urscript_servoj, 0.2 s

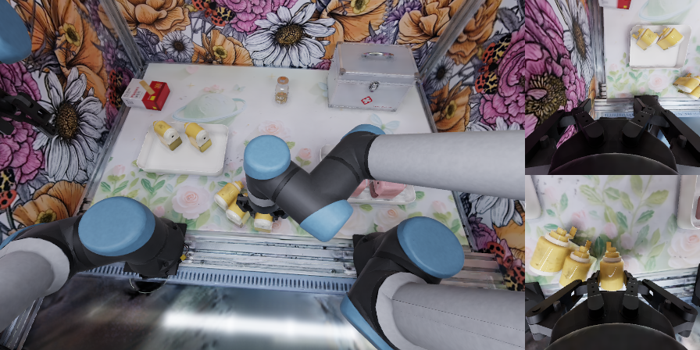R joints -130 -100 144 -134 -90 57, 89 16 72, -1 0 -100, -11 -99 0, 44. L joints -160 -130 124 -84 -90 20, 160 503 290, 0 0 -100, -1 -100 0, 85. Camera -120 10 689, 47 3 -88, 7 -100 0
servoj([-2.2606, -1.7533, 2.5217, -2.3336, -1.5703, 0.9958]) # right
rq_move(122) # right
servoj([-2.7964, -2.2634, 2.1704, -1.4742, -1.5718, 0.3496]) # left
rq_move(0) # left

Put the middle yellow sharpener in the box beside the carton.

servoj([-2.2610, -1.7798, 2.5010, -2.2852, -1.5703, 0.9983]) # right
rq_move(242) # right
